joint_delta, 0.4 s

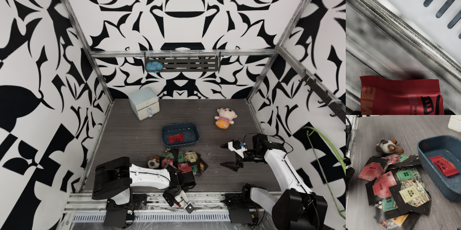R joints -12 61 41 -69 -67 -90, 176 -183 185, 19 90 -40, 98 -21 0, 88. L joints -78 90 44 -37 10 62, 23 46 15, -15 -13 -98, -64 77 -1, 69. Camera -124 71 883, 63 -1 -78, -1 -100 0

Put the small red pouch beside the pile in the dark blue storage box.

L501511501501508505492
